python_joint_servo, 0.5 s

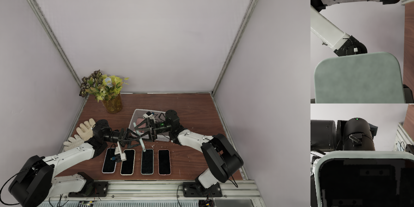R joints 32 89 43 39 -70 86, 214 26 245, -23 97 -5, 0 -5 -100, 94. L joints -30 71 29 36 68 101, 176 25 241, -14 -99 -4, 10 2 -99, 78. Camera -132 -70 871, 66 1 -75, 0 -100 -2
right.servo_j([0.566, 1.548, 0.759, 0.685, -1.227, 1.493])
right.gripper.move(0.094)
left.servo_j([-0.525, 1.240, 0.504, 0.633, 1.195, 1.757])
left.gripper.move(0.078)

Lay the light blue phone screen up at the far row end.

right.servo_j([0.566, 1.548, 0.748, 0.703, -1.215, 1.508])
right.gripper.move(0.091)
left.gripper.move(0.060)
